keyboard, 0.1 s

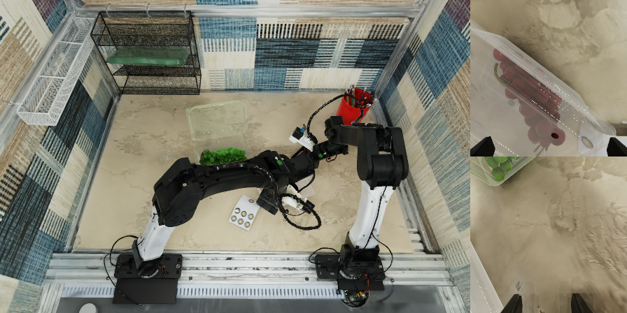R 206 900 556, -76 65 5, 34 33 88, 39. L 124 835 389, 14 97 20, -55 24 -80, 89. Camera 925, -1 84 54, 100 1 0

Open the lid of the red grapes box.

R> r1 x1
